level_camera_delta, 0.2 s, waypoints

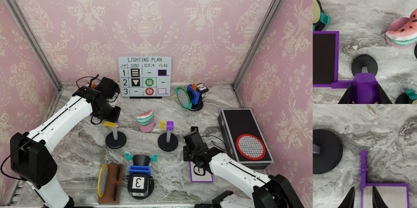R 173 822 386, 0 84 54, 100 0 0, 26. L -191 696 490, 8 94 34, 96 2 -27, 34. Camera 879, 1 77 63, 100 -1 0

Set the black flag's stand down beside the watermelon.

R500500500500500500499 L502466508511523493466
